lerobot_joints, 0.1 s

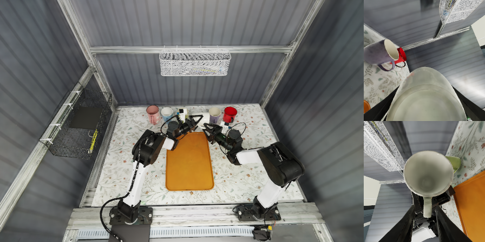R joints 22 100 36 62 -20 93, 404 -79 186, 74 67 -4, -9 4 -100, 37. L joints -28 135 74 73 34 -81, 473 -57 175, 45 -88 17, -32 2 95, 79. Camera -124 61 901, 63 -1 -78, -2 -100 -1
{"right_j1.pos": 21.7, "right_j2.pos": 100.4, "right_j3.pos": 36.0, "right_j4.pos": 62.1, "right_j5.pos": -19.9, "right_j6.pos": 93.2, "right_grip.pos": 41, "left_j1.pos": -28.2, "left_j2.pos": 134.9, "left_j3.pos": 73.9, "left_j4.pos": 73.2, "left_j5.pos": 33.9, "left_j6.pos": -80.8, "left_grip.pos": 87}

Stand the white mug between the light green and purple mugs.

{"right_j1.pos": 22.4, "right_j2.pos": 102.1, "right_j3.pos": 38.3, "right_j4.pos": 60.5, "right_j5.pos": -18.7, "right_j6.pos": 92.9, "right_grip.pos": 40, "left_j1.pos": -28.2, "left_j2.pos": 134.9, "left_j3.pos": 73.9, "left_j4.pos": 73.2, "left_j5.pos": 33.9, "left_j6.pos": -80.8, "left_grip.pos": 42}
